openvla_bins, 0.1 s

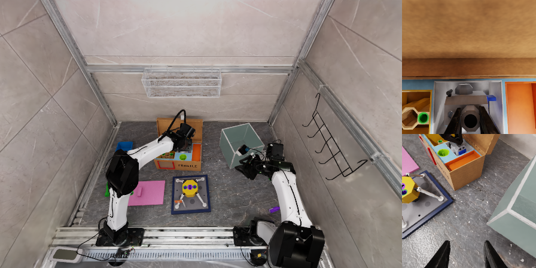R 186 149 798, -61 6 79, 61 -60 52, 39. L -97 68 962, 3 15 99, 100 1 -3, 20. Camera 905, 1 -65 -76

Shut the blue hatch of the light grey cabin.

128 128 128 128 128 128 108 128 129 129 128 128 128 0
